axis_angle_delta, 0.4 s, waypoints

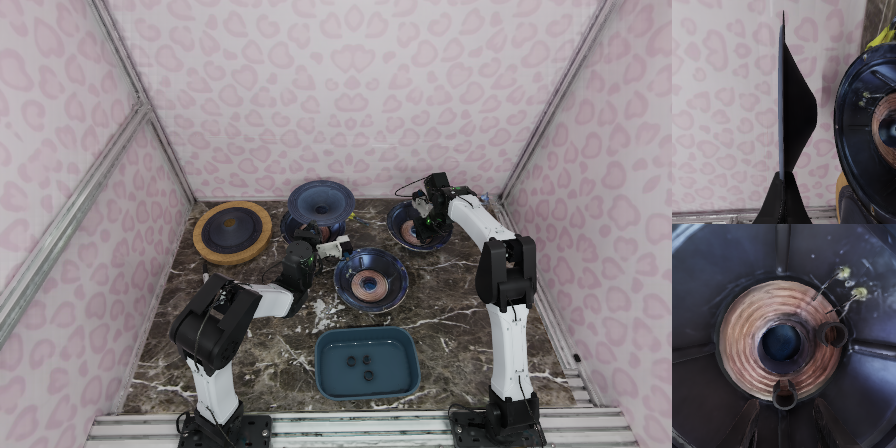R 523 -233 76, 28 4 -96, 30 -95 5, 37. L 470 115 194, 99 -13 -6, -6 0 -100, 2. Camera -118 65 906, 64 -1 -77, -2 -100 0

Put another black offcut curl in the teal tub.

right position: -0.3 0.1 -2.1; rotation: -0.40 0.91 0.04 0.8; gripper: 3.8
left position: 0.0 0.0 0.0; gripper: 0.1
